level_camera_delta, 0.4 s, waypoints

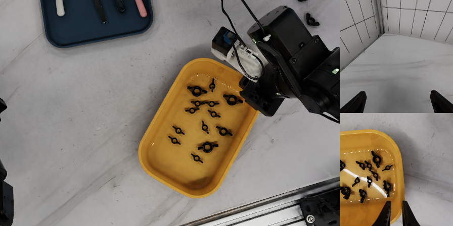R 132 678 158, -29 94 19, 57 1 82, 19. L -395 673 131, -57 32 76, 79 -3 61, 92. Camera 772, -1 99 15, 100 1 0

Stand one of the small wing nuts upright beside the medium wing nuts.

R378508394500499499501 L500500500
